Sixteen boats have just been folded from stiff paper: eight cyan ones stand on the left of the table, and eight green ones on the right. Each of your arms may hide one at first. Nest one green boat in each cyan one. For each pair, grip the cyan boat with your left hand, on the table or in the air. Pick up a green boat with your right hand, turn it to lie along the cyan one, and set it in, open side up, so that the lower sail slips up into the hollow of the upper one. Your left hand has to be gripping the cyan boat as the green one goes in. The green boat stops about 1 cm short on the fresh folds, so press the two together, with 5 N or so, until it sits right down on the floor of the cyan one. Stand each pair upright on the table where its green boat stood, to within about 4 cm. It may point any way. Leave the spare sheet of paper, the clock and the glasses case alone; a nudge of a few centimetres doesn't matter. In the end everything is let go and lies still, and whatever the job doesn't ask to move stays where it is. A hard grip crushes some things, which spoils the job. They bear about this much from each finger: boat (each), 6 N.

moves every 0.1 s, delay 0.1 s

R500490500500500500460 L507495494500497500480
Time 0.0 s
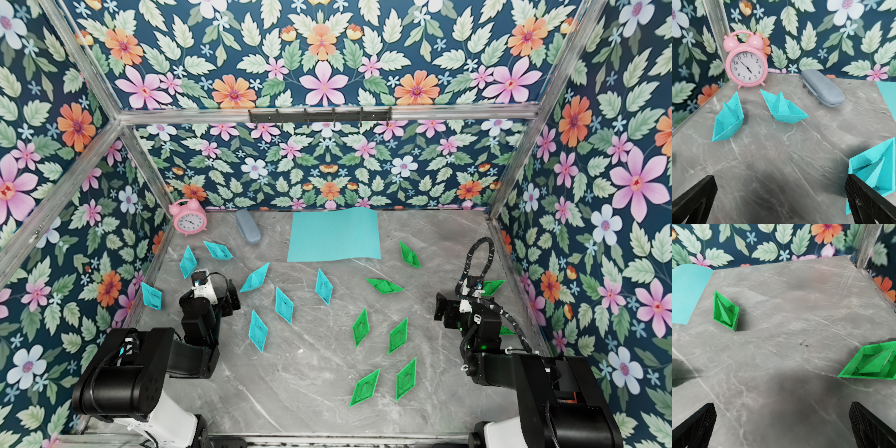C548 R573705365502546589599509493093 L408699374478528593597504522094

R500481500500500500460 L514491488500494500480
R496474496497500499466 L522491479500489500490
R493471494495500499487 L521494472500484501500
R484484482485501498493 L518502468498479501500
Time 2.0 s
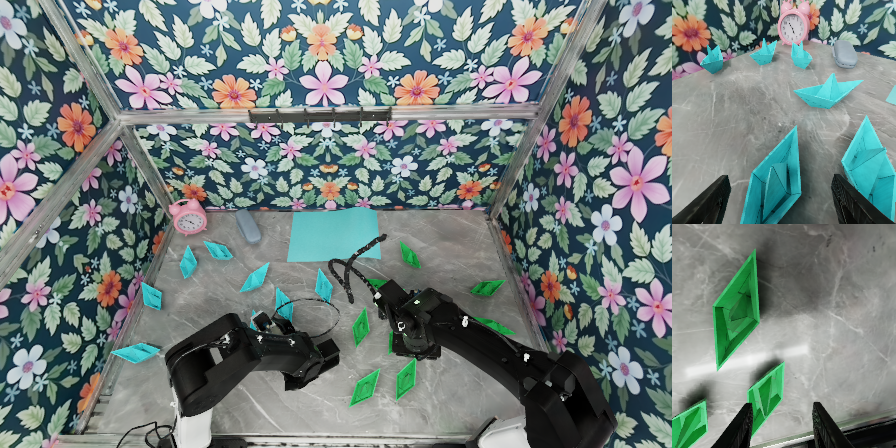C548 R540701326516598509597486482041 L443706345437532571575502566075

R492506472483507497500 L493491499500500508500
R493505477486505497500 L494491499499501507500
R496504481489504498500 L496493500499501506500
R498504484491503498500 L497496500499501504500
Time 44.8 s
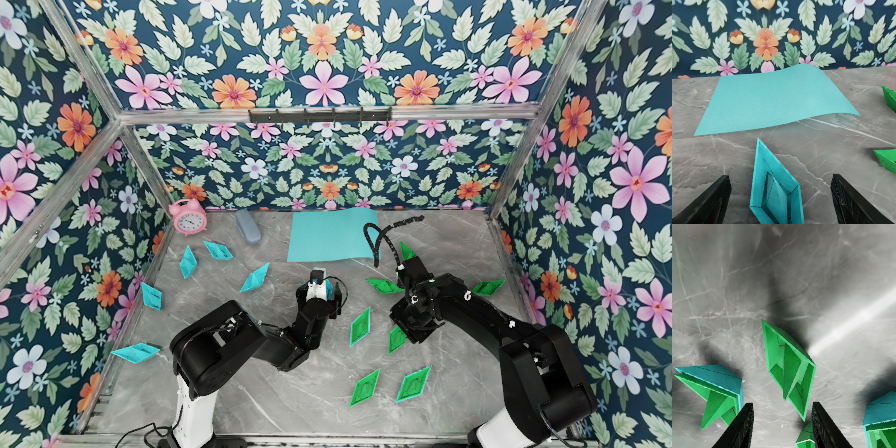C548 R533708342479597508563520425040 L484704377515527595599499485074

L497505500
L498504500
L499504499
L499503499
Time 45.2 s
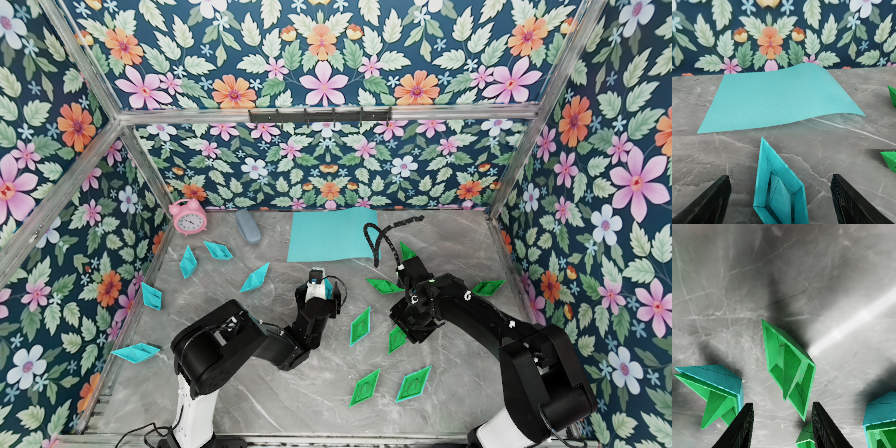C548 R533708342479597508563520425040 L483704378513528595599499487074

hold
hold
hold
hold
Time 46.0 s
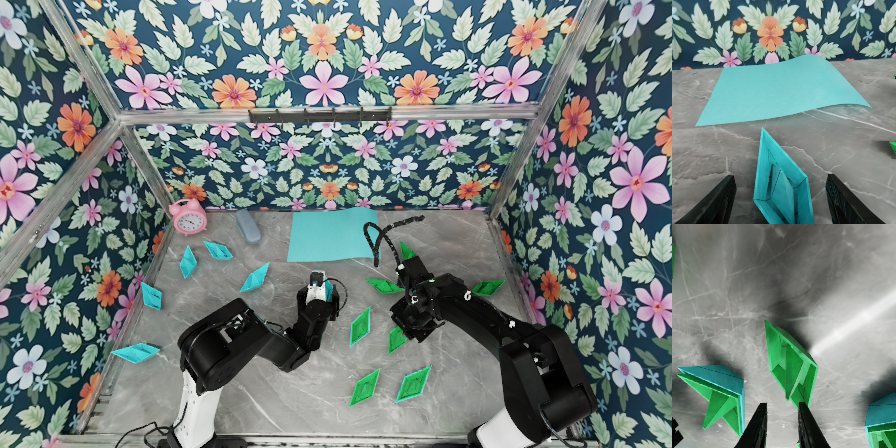C548 R533708343478597509563521425021 L483710377512531594599501487067

R500517496 L502503501503501498500
R500518496 L501504501503500497500
R500518497 L501506501503500498500
R500518497 L501504501503500498500
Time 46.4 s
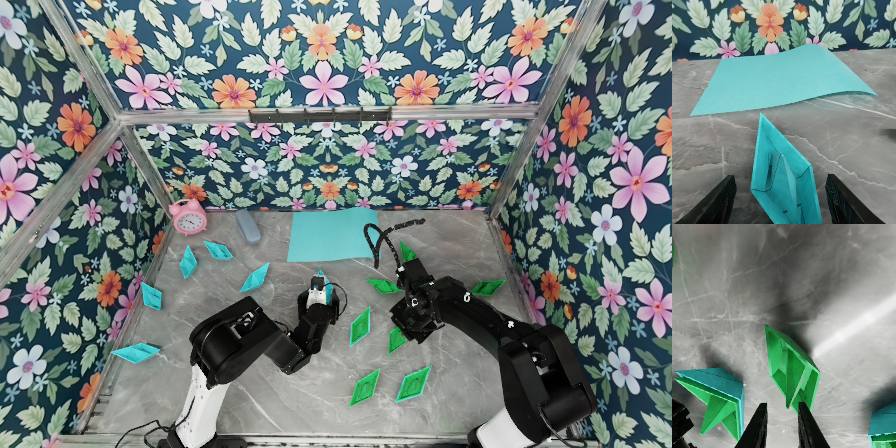C548 R533710343478597510563522426021 L483714377512531594599502487066

R500518496497499499500 L501503501503500498500
R501518495497499499500 L501501501503500498500
R501518495497499499500 L502501502503500498500
R501517495497500499500 L502499501503500498500
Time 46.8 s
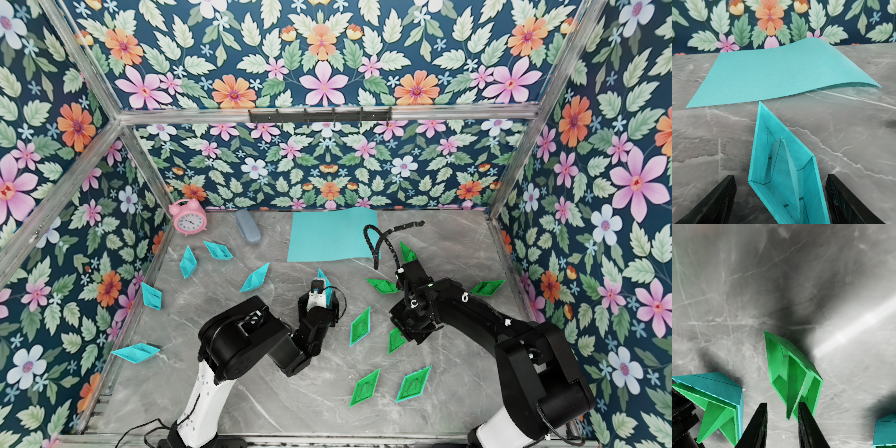C548 R533712344478597511563523426021 L483717377512531594599502487066

R501515495497500499500 L502497502503500498500
R501513495497500499500 L502494502503501498500
R501512495497500499500 L502493502503501498500
R502512495497500498500 L502494501503501498500
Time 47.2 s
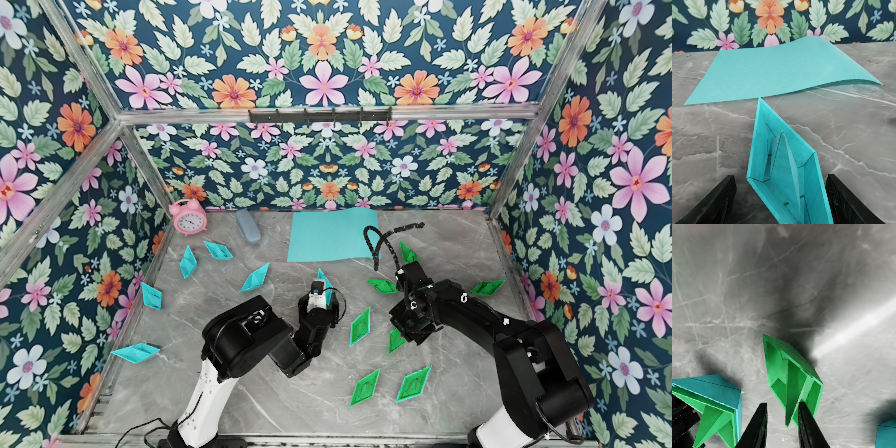C548 R533712344478597511563523426021 L483718377512531594599501487066

R502512494497500498500 L502494501
R501511495497500499500 L502496500
R500506497
R499502499
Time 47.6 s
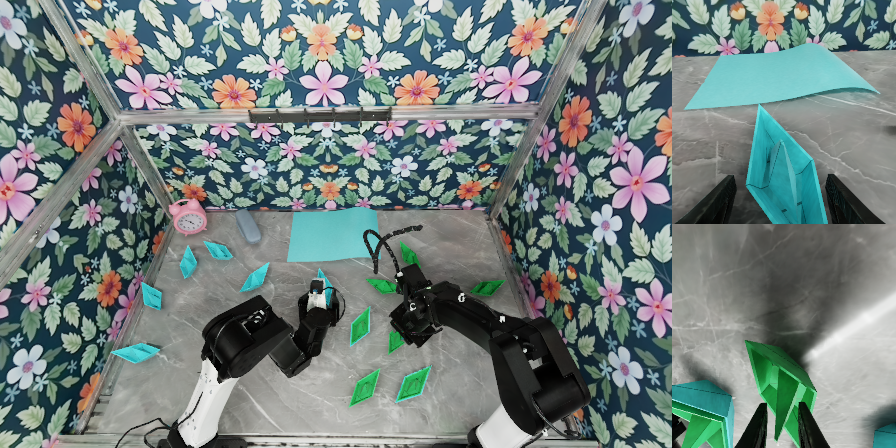C548 R533715342479597508564520425021 L483717378513528595599499487066

hold
L500502499
L500502499
L500502499
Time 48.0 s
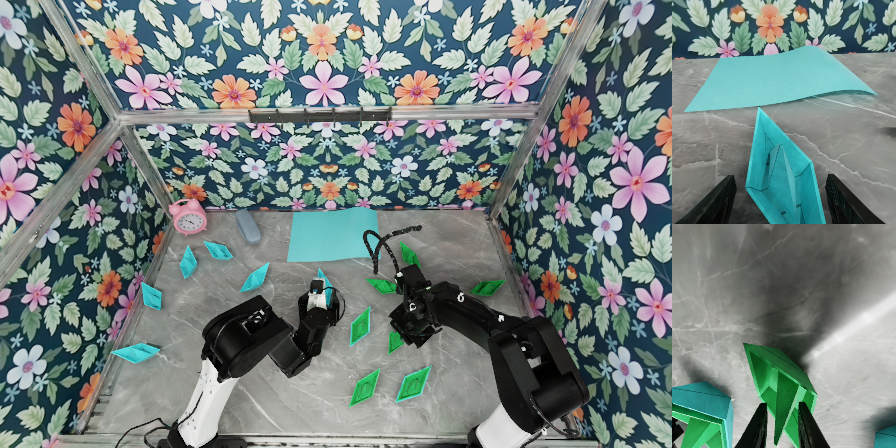C548 R533715342479597508564520425021 L483716378513527595599499487066

L500502499
L499502499
L499502499
L499502499
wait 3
R500500499500500499488 L500501500499499500482
R501501499500500499488 L500501500499499500482
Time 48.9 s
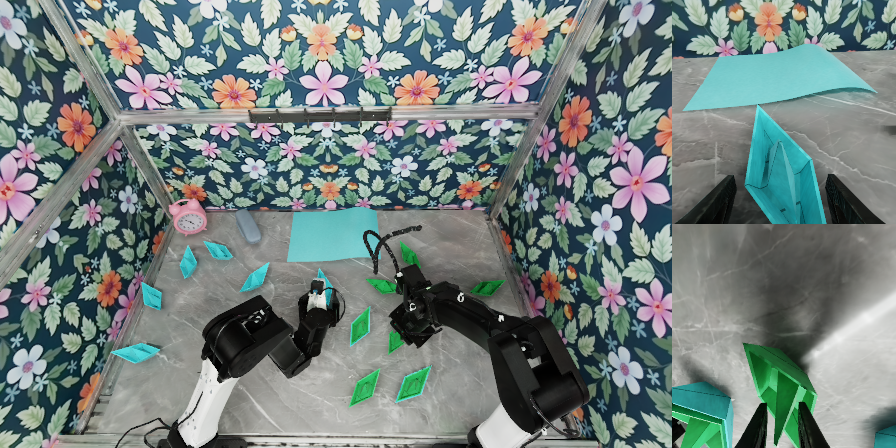C548 R533715342479597508564520425018 L483717377513528595599500486062

R503503497498500499494 L500500500499499500490
R504506495497500498500
R501499497498500499500 L500496500
R499491500500500500500 L500493499500500500500
R498479501500499500500 L502485491500506500500
R496466503 L504477483500512500500
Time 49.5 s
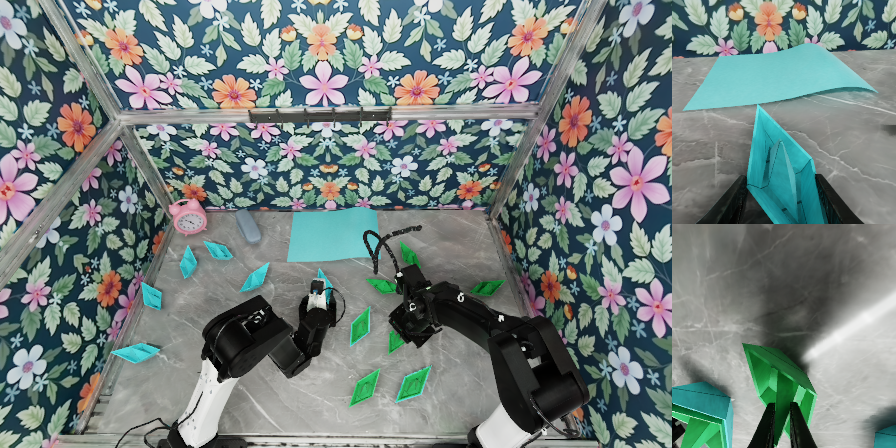C548 R533715342479597507564519425010 L483717377514528595599500486049

R491454509501496501500 L507478473500520500500
R488449512502494501500 L513480470502525499500
R483453513501490500500 L516491472503526498500
R479460511499486499500 L517498474504525497500
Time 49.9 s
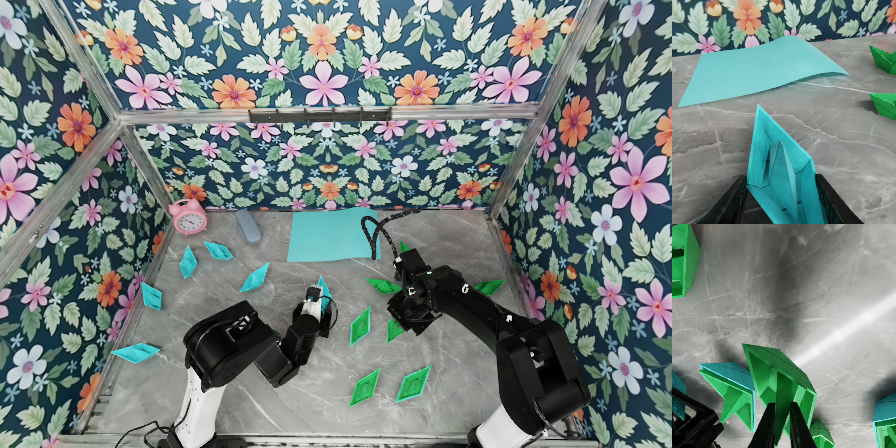C548 R531703347478597509564521427010 L482716368528533590595502470049

R475471512498483499500 L516499484505519495500
R473479514497481498500 L513504490505513496500
R471486515497480498500 L510503495504509497500
R469487518498479498500 L507502496502506499500
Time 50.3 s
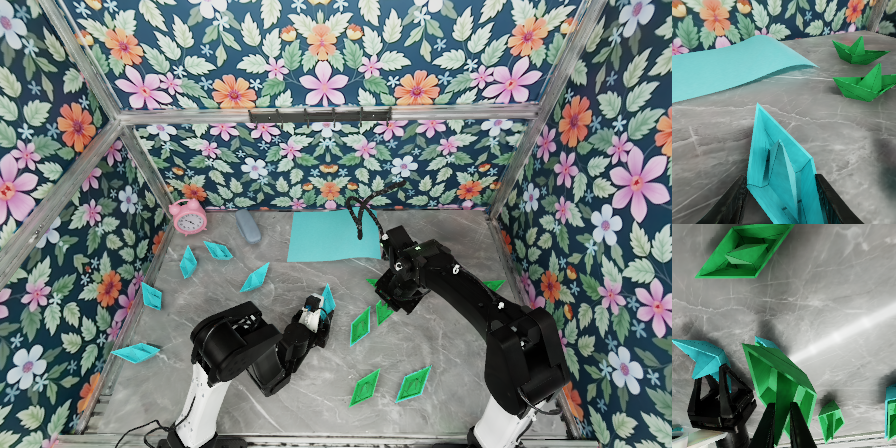C548 R523694354477597507574522437010 L485717364542529586590500456049

R468491519498478499500 L504502496500505500500
R470494518498478499500 L503502496500504501500
R479497510498483499500 L502503497500503501500
R482500506498485498500 L502502497
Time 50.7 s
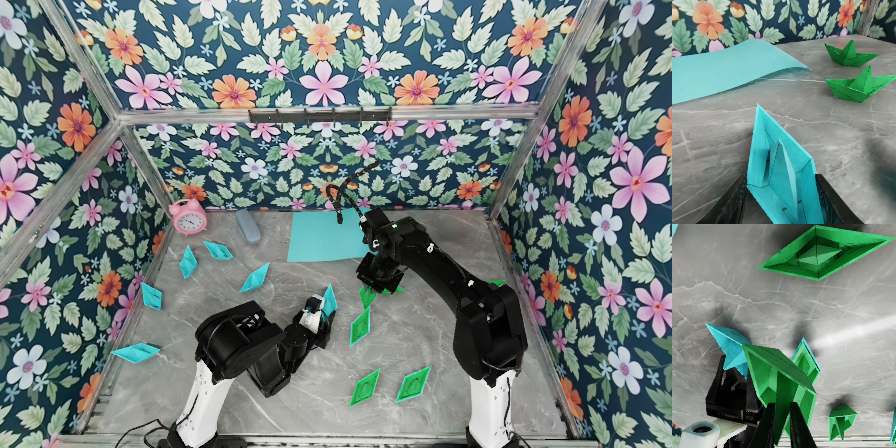C548 R513691363476597502585522451010 L486717363545528585588499453049

R484500504498486498500 L501502498
R483500508499487499500 L500502498
R485502506499488500500 L500502498
R491501501499491500500 L499502499
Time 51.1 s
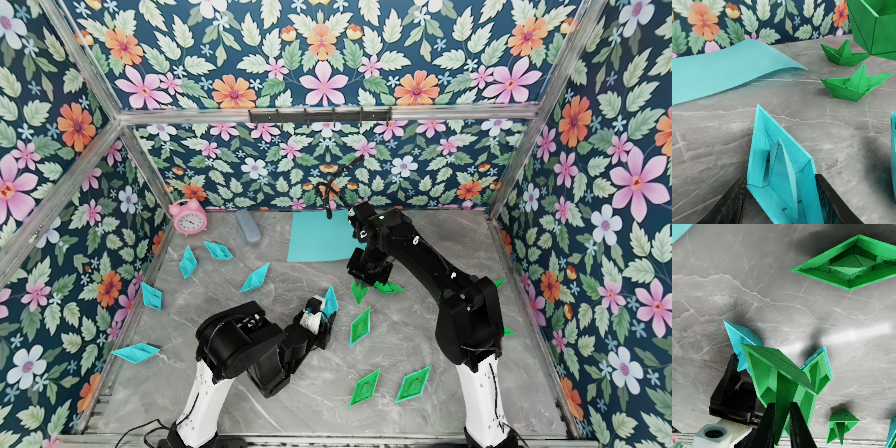C548 R508692367477597499590521461010 L486717363547527584588500452049

R493502499499493500500 L499502500
R493503500500494500500 L499502500
R491505502500494500500 L499502500
R491507502500494500500 L499502500
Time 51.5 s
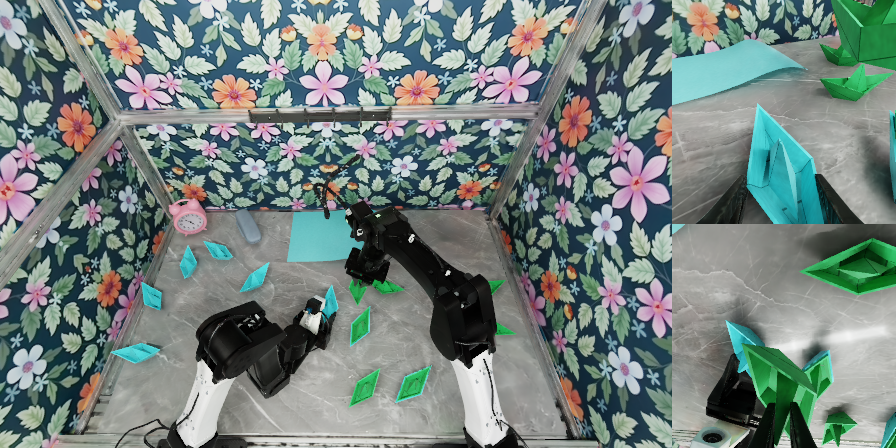C548 R507693367478597497592520465010 L486717363547527584587500451049

R491507502500495500500 L499502500
R491506502500495501500 L499502500
R492503503501496501500 L499502500
R493501503501496501500 L499502500
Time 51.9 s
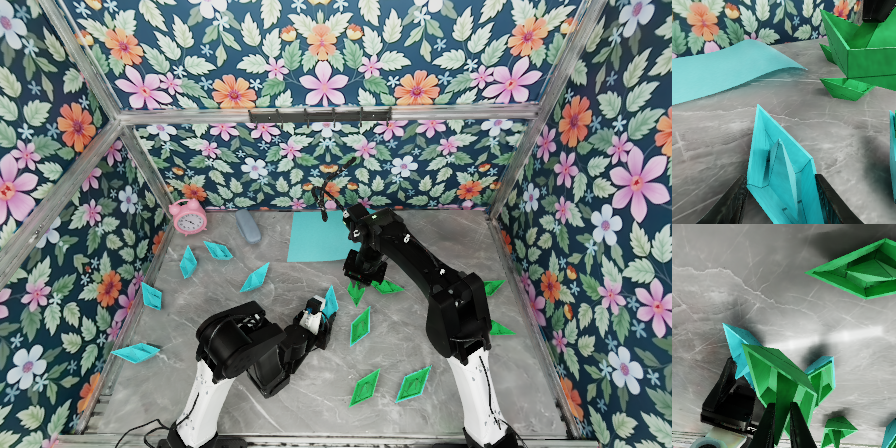C548 R506695368478598495592519467010 L486717363547527584587500451049

R493499502502497501500 L499502500
R493498502502497501500 L499502500
R494498501501497501500 L499502500
R494498502501497501500
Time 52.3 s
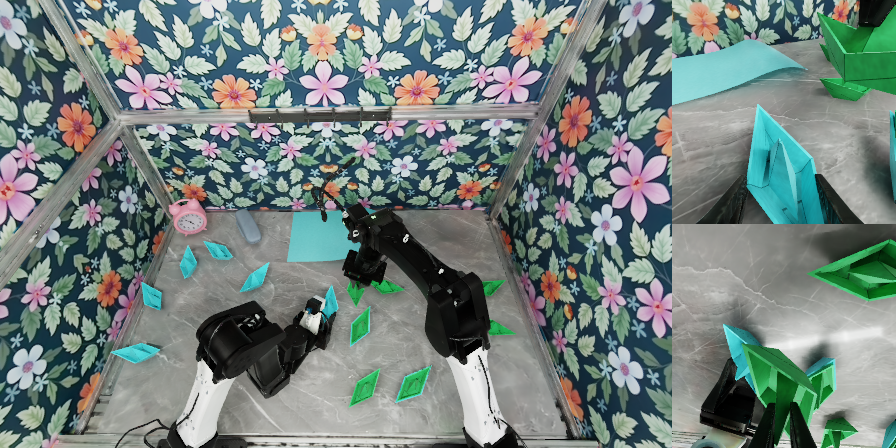C548 R506696368478598495593519468010 L486717363547527584587500451049

R495499502
R497501500
R499501498
hold
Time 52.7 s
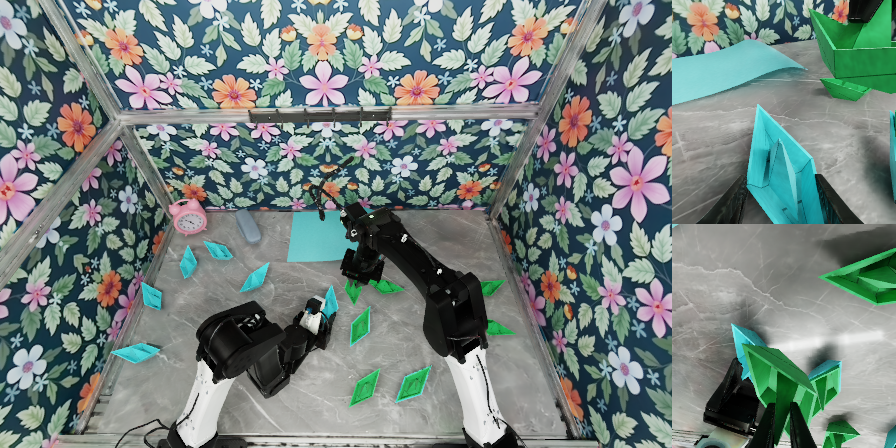C548 R504696369478597496593520470010 L486717363547527584587500451049

hold
hold
hold
hold
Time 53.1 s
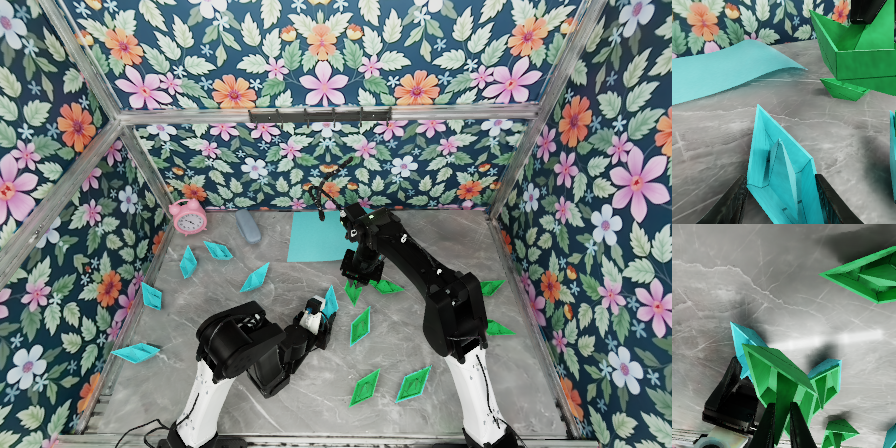C548 R504696368478597495593520470010 L486717363547527584587500451049

hold
R487500497
R474500494
R465500491
R465501490
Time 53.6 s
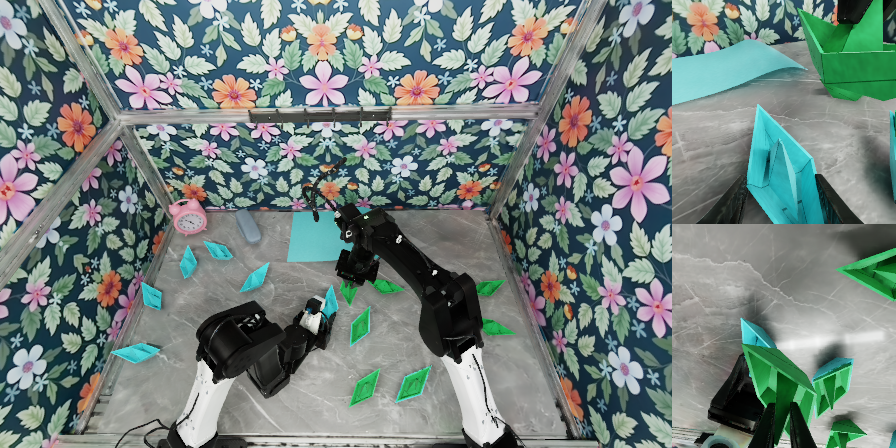C548 R499695368477597495594521472010 L486717363547527584587500451049

R473502492499503499500
R480503495499505499500
R488504497499508499500
R492505498500510499500
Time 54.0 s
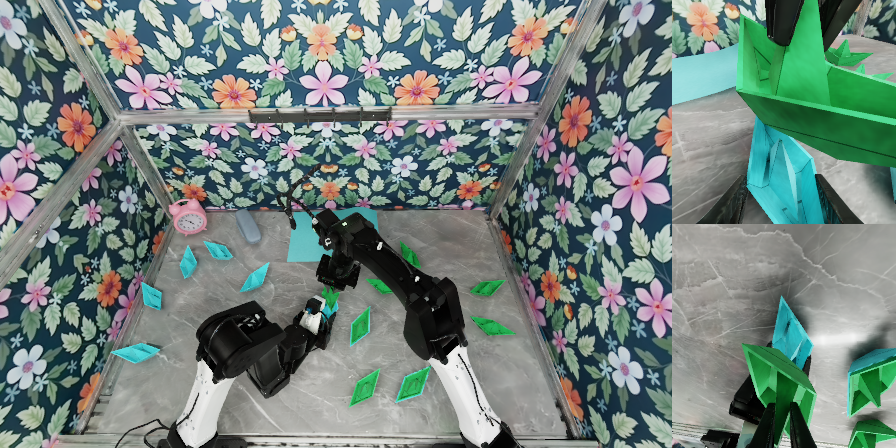C548 R488696365476597495594521473010 L486717363547527584587500451049

R496505500500511499500
R499506502500512499500
R501504504501512499500
R502503505502513499500
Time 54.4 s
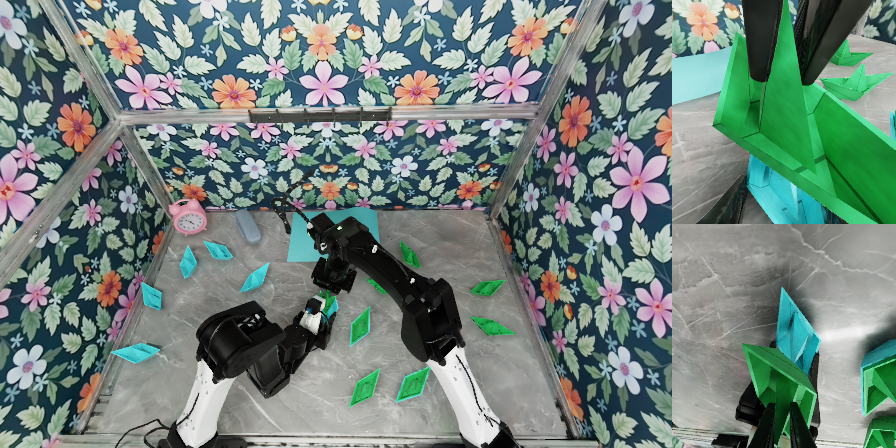C548 R486698363477597494592520466010 L486717363547527584587500451049

R502500504503510500500
R502497504503507500500
R501491505504504501500
R500487506505503501500
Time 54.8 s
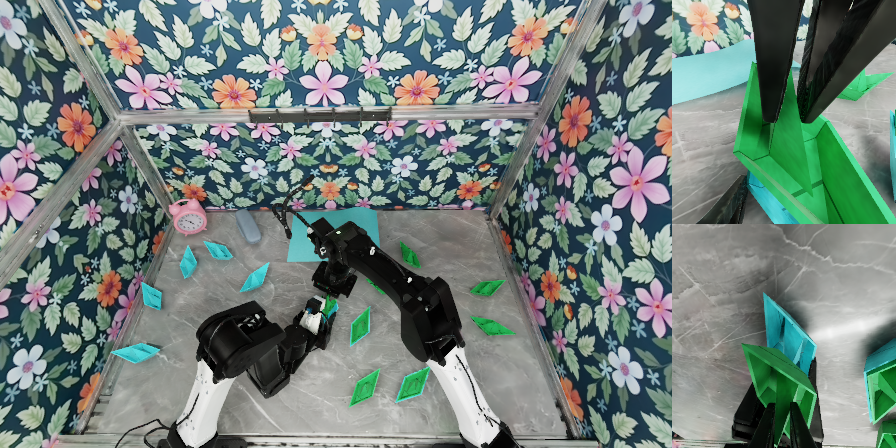C548 R487702363478597493589517459010 L486717363547527584587500451049

R501488505505503501500
R501488505505503501500
R501489504504502501500
R501490503503501501500
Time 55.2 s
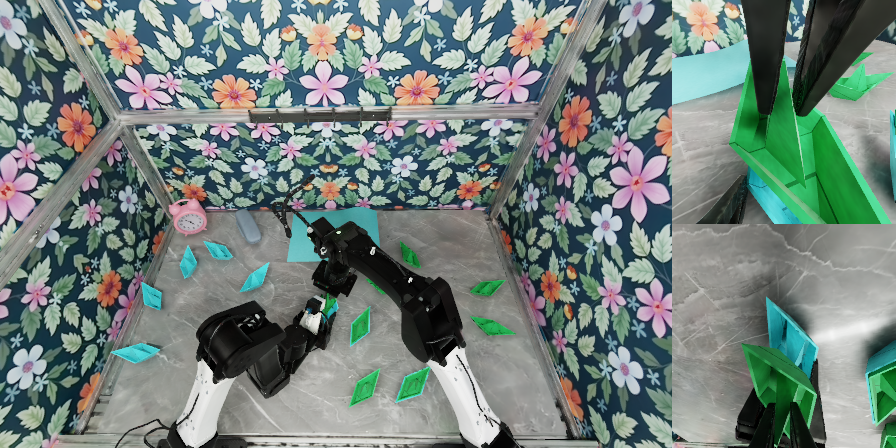C548 R487701364478597496589519457010 L486717363547527584587500451049

R500497501
R500503500
R501506500
R501507499
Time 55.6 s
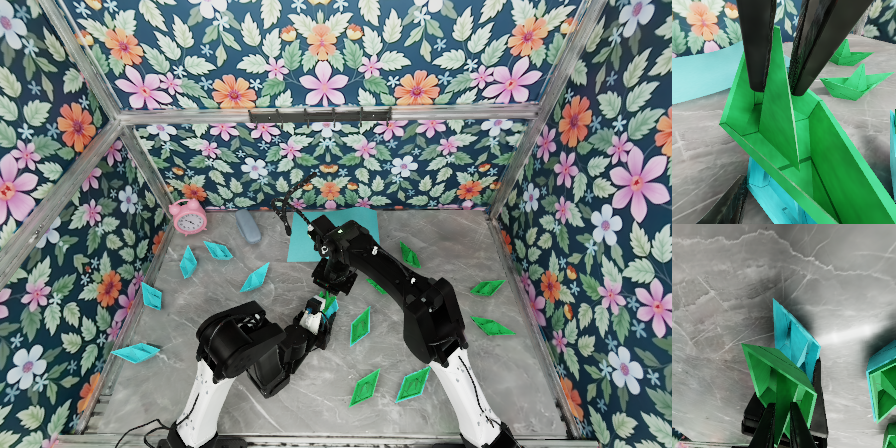C548 R487700365477597498588520457010 L486717363547527584587500451049

R501508500
R500509501
R500510501
R500511501
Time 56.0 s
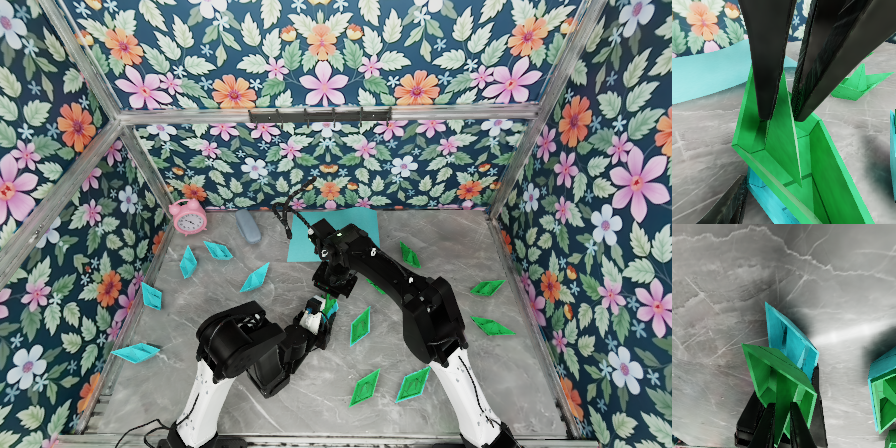C548 R487703364477597497588519457010 L486717363547527584587500451049

R500512502
R499512502
R499512503
R499513502
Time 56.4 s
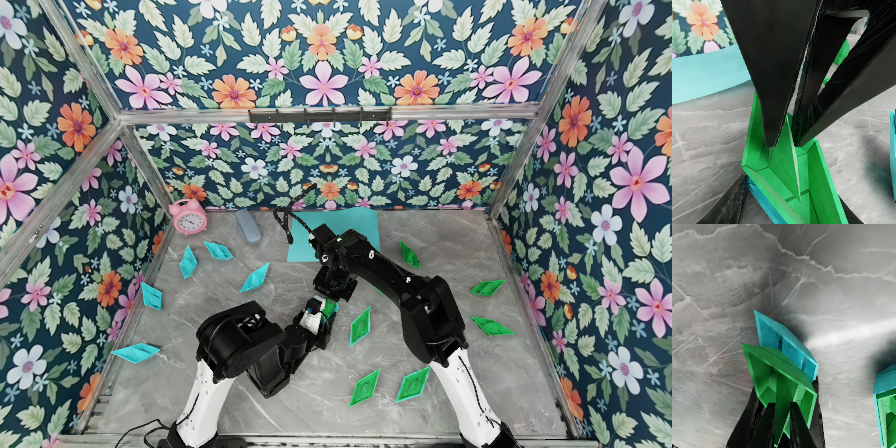C548 R487708364478597497588519457010 L486717363547527584587500451049

R499513502
R500515502
R504520498499500498500
R507525494496500496500
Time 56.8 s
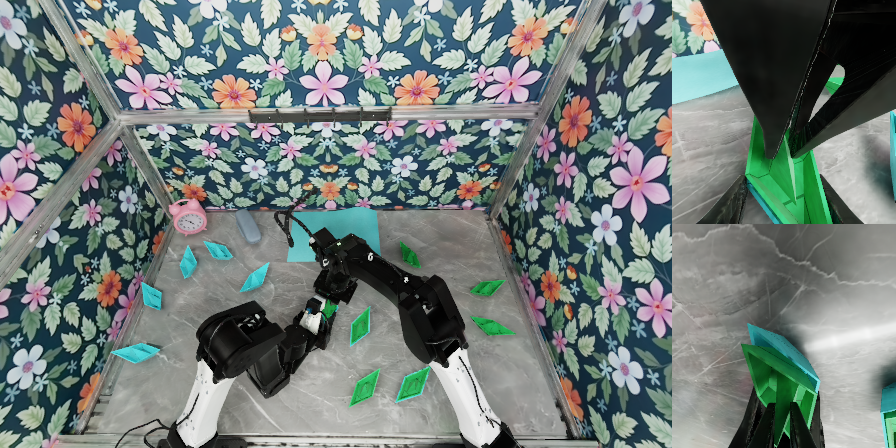C548 R487711365478597498588519457010 L486717363547527584587500451049

R511528492495500494500
R514532489493500492500
R513530489493500492500
R513530489493500492500
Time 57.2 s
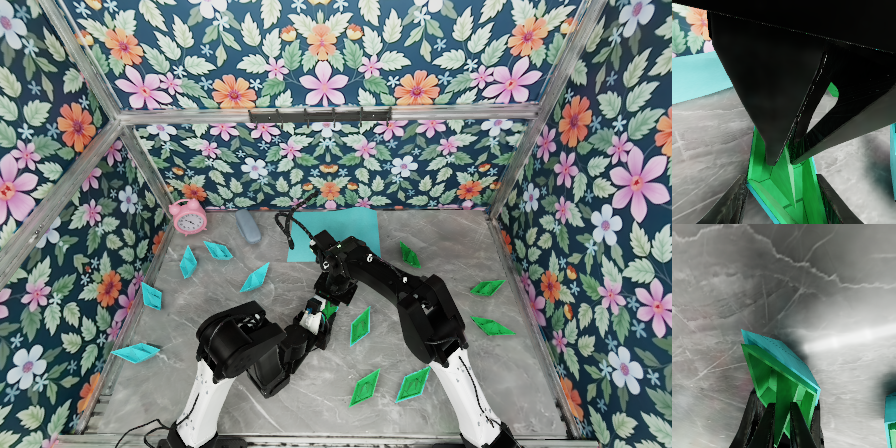C548 R487713365478597499588520457010 L486717363547528584587500451049

R513529490493500492500
R513529489493500492500
R506515495497500496500
R498501501500500501500
R498501501
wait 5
R499492500500500501540 L500499499500500500525
R499483500500500501540 L500499499500500500525
R499483501500500501540 L498491493502500498514
R498483502501500502527 L497484488505500496500
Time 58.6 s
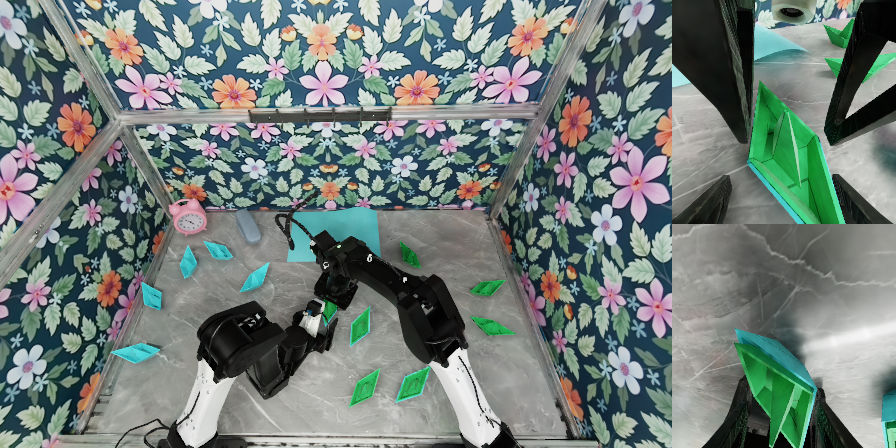C548 R488713364479598497588518457053 L485721361545533583588501452073

R497486503504495497517 L490480476505500496500
R497488502506490492500 L485475470505500497500
R496488503506489492500 L490474477505499496500
R498491501506487491500 L487465485507497495500
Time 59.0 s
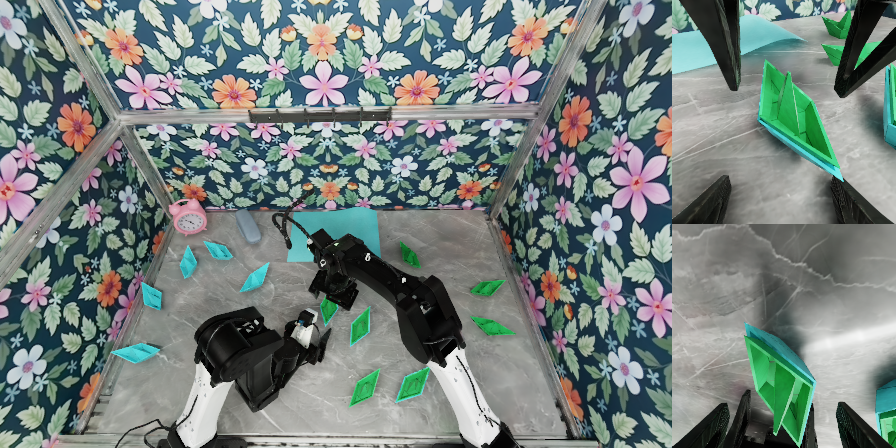C548 R487711364483598499591516461074 L479722353545536581587501451074

R502493500507486489500 L484457490508495494500
R504493502507486489500 L480452490509494493500
R502498502509485489500 L478451497509493492500
R501502503509485490500 L478458503509492492500
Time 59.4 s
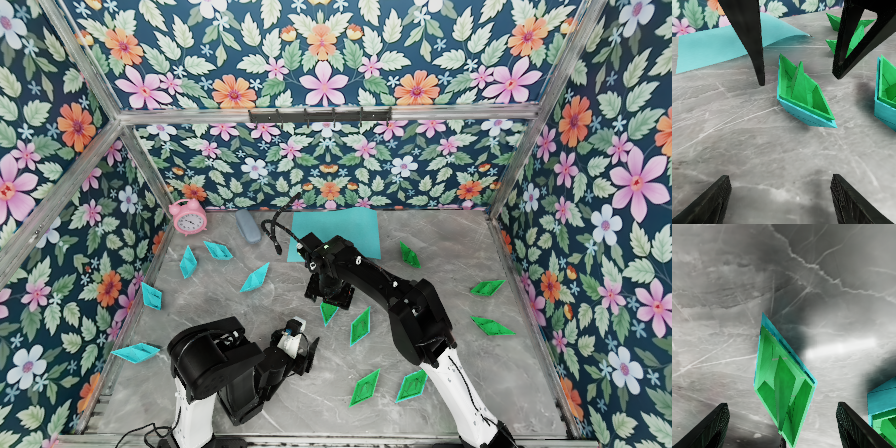C548 R487712363493600502596507473074 L471716346542538582588503453074

R501504504509486491500 L479465505507492493500
R501504504506490493500 L485471507507493493500
R501506506505493496500 L489472510507494493500
R500505506504496499500 L491474513507494493500
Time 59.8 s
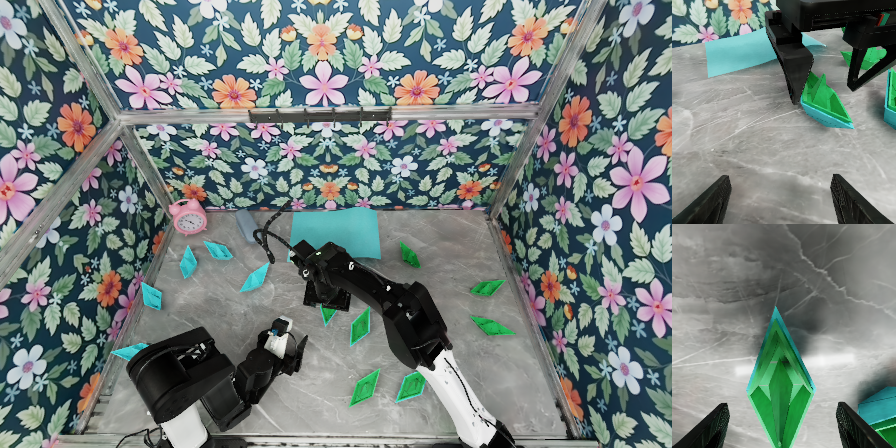C548 R487715363501600507599500484074 L464712345538537585591503458074

R499504506503497500500 L491472514507494493500
R497502506503498501500 L494472513508495493500
R496500507503498502500 L496472512508496493500
R497501506503498501500 L498474511508497493500
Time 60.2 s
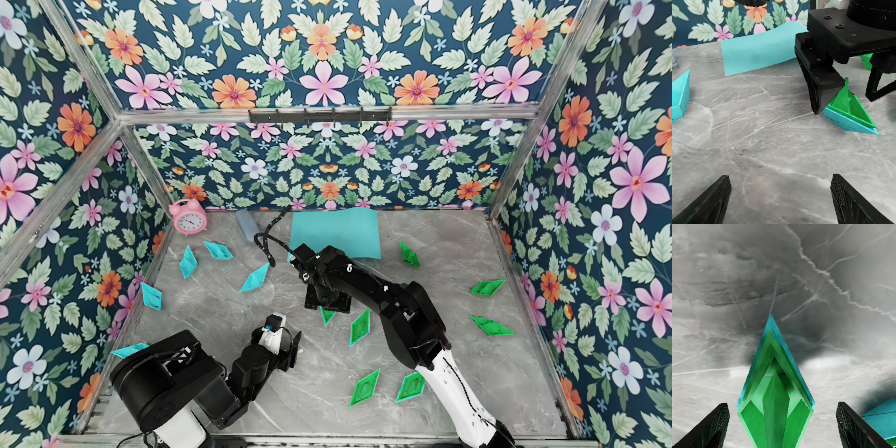C548 R488718363503600507599498486074 L460711347533538587593504464074

R498503505503498501500 L498474511508498493500
R498503505503499501500 L499472512509498492500
R497502505 L501472511509499492500
R496498506503499501500 L504472509509499492500
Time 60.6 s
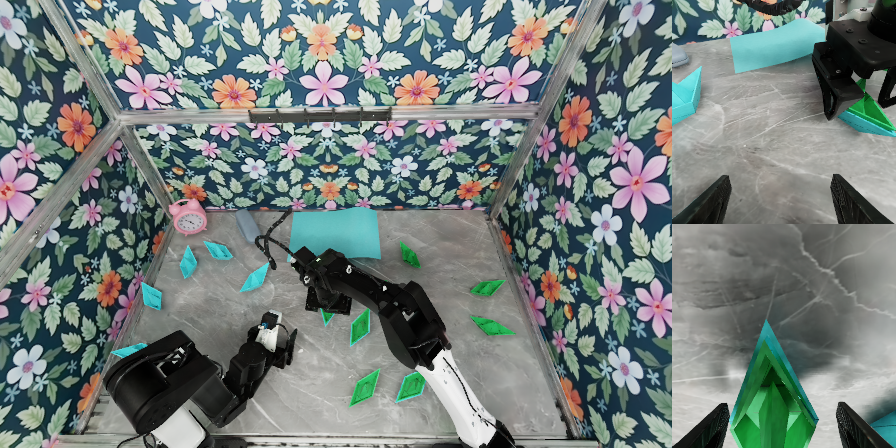C548 R488720363503600507599498486074 L457711349529539587594504467074

R496496506502499501500 L507472508509500492500
R497496505 L507472508509500493500
R496494505 L507472508510500493500
R496492505503499502500 L507472508510500492500
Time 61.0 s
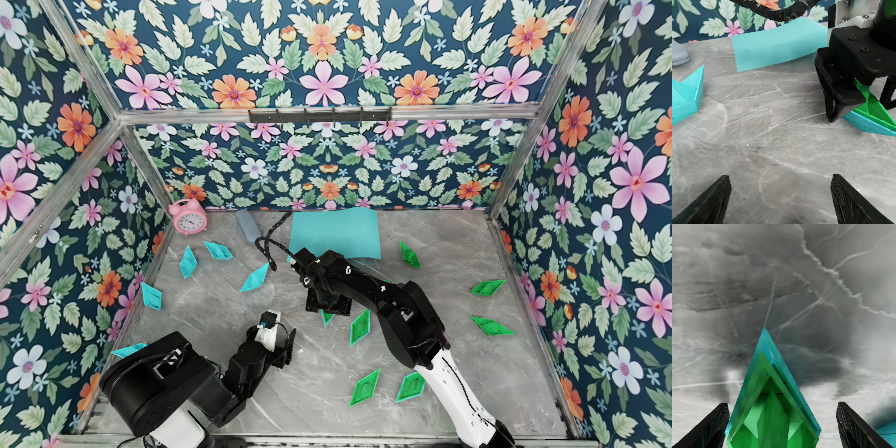C548 R488722363503600507599498486074 L456711349529539587594504467074

R496490506503499502500 L507474508509500493500
R496490505503499502500 L506478507508500494500
R496491505502499502500 L505483506506500495500
R497492504 L504490504504500497500
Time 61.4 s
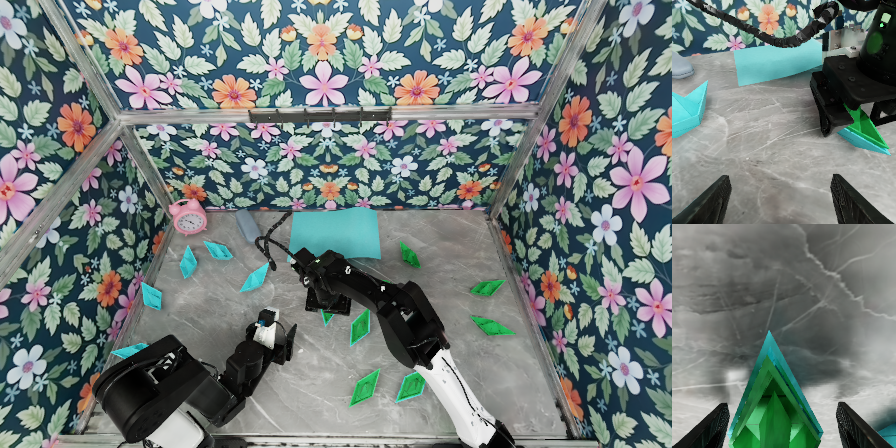C548 R488721363503600508599498486074 L458706350531533589594501467074

R498494502 L502495502
R500497500
R501497500 L499502500
R501497500 L499502500
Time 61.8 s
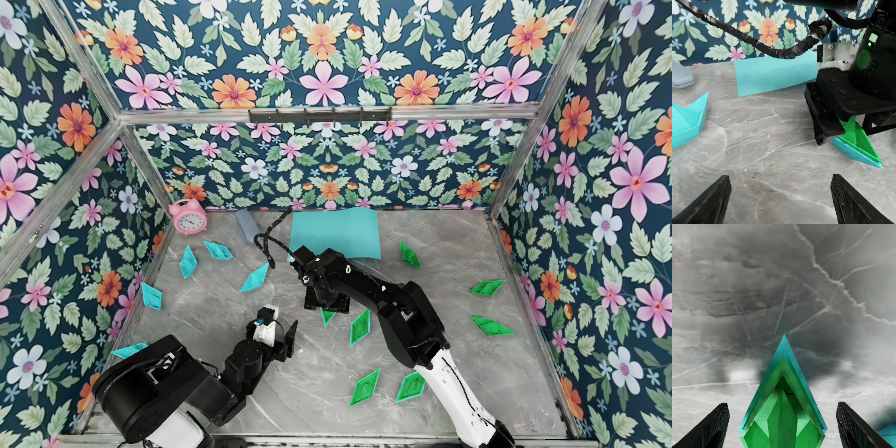C548 R487720364502600509599499487074 L458704351532529590594500467074

R501497500 L499502500
R501498500 L499503500
R501497500 L499503500
R501498500 L500503500
R501498500
R500498500
R500498500
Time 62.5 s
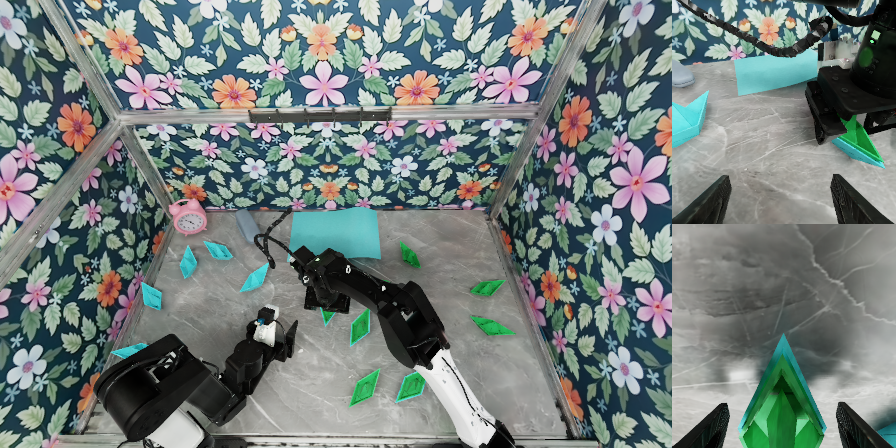C548 R487720364502600509599499487074 L458704351531529590595500467074

R500498500
R500498500501500500477 L491495505500497500500
R500498500501500500477 L483490510500495500500
R500498500501500500487 L473491516499492500500
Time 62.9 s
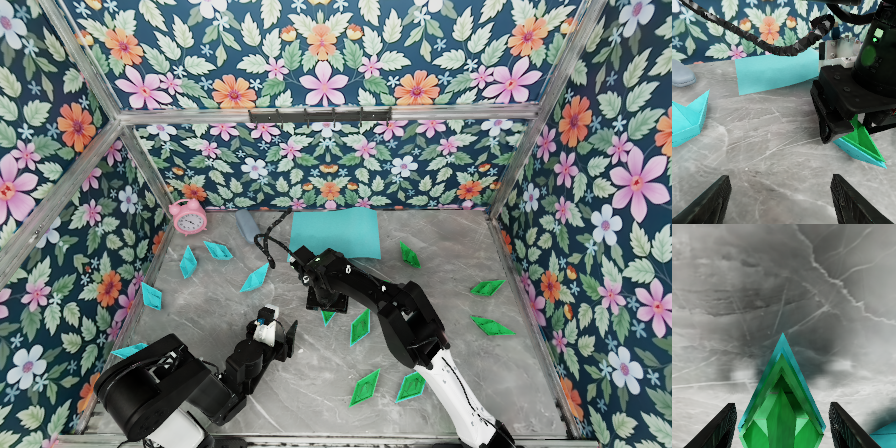C548 R487720364502600509599499487059 L457704352530529591595500469074

L467495519498491501500
R501497499 L465505519496491502500
R501492499 L466508519495492502500
R503479498 L468506519496492502500
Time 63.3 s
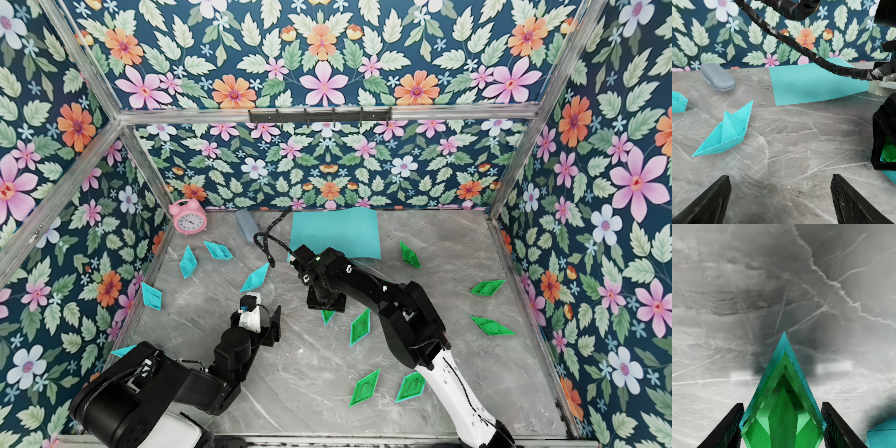C548 R487719364502600510599500487053 L445700359516528595599498484074

R504466498 L468507520496493502500
R507456498 L468507520496493502500
R510451496501499501500 L467508520496493502500
R519456491 L468506520496492502500
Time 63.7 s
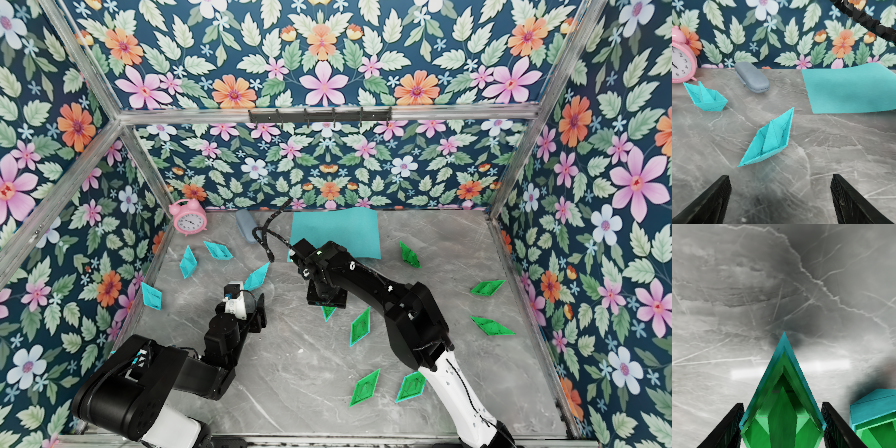C548 R488710364501599510599500487053 L432700367503529596600498497074

R524462488499498499500 L468506520496492502500
R531472486498498498500 L468506520496492502500
R537480484497498498500 L466507520496492502500
R541489483497497498500 L466507520496492501500
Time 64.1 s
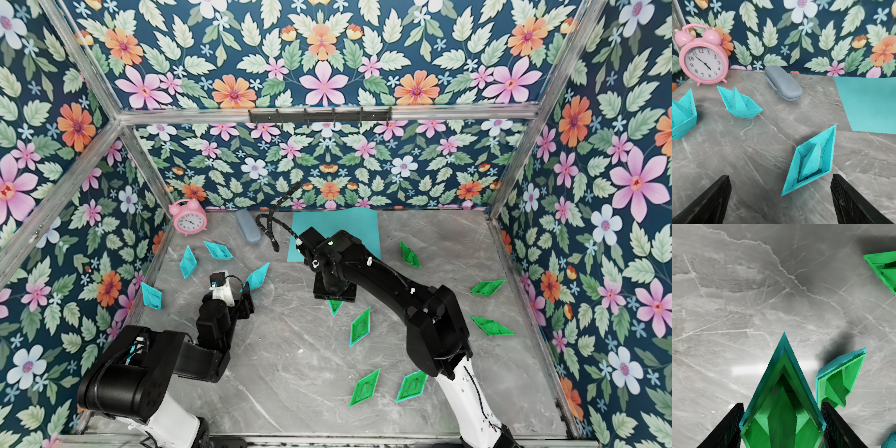C548 R494696360500599512599501489053 L421700375491529595599498510074

R540493482498497499500 L465507520496491501500
R537497484499496500500 L466506520496491501500
R534500487500496501500 L466507520495491501500
R533506488500496502500 L465507519495491500500
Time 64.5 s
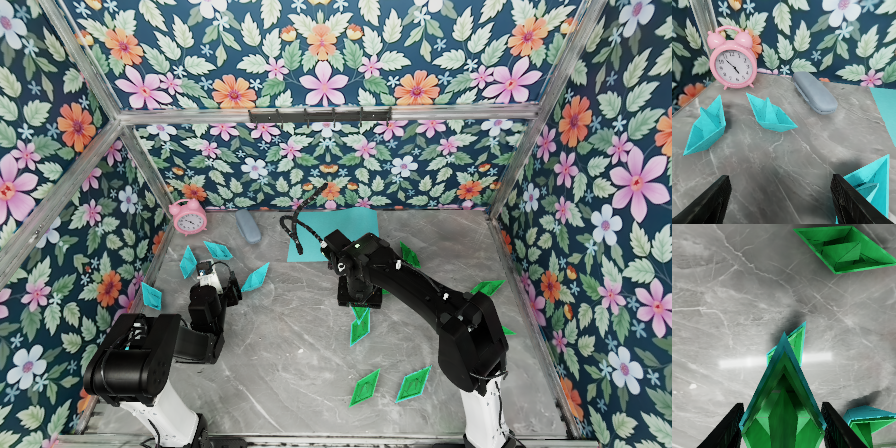C548 R509693352503600509600498491053 L409700383479529593598498522074

R533510489501496502500 L463508519495489500500
R531515489501496502500 L461509518495488500500
R528518491501495503500 L461510518495488500500
R523525493501496503500 L460509518495488499500
